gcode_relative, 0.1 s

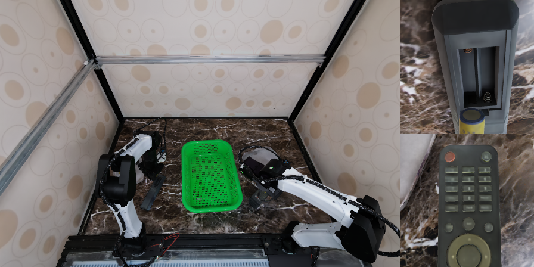R 209 -245 152, 38 -43 -82, -76 -64 -1, 73. L 273 281 80, -24 6 -97, -41 -91 4, 9. Camera -129 65 881, 65 -1 -76, -1 -100 1

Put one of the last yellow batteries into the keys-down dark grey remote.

T2 G91 G1 X-0.6 Y-1.0 Z-2.5 A0.2 B0.1 C0.5 S0.0
